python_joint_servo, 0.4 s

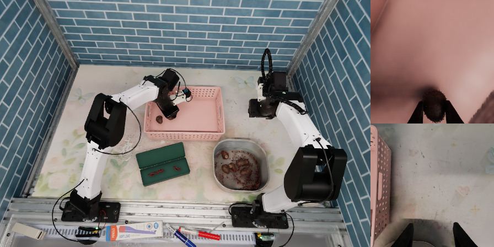R joints -1 88 69 -43 -2 -3, 377 -303 154, 48 2 -88, 4 -100 -1, 48. L joints -30 132 106 -50 8 26, 426 35 35, 15 -25 -96, -83 -55 1, 27. Camera -143 -18 877, 53 -1 -85, 3 -100 2
right.servo_j([-0.012, 1.527, 1.211, -0.754, -0.029, -0.044])
right.gripper.move(0.048)
left.servo_j([-0.517, 2.302, 1.854, -0.870, 0.141, 0.452])
left.gripper.move(0.027)

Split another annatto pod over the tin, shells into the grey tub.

right.servo_j([0.141, 1.270, 0.779, -0.183, -0.193, -0.123])
left.servo_j([-0.517, 2.288, 1.880, -0.940, 0.152, 0.384])
left.gripper.move(0.022)
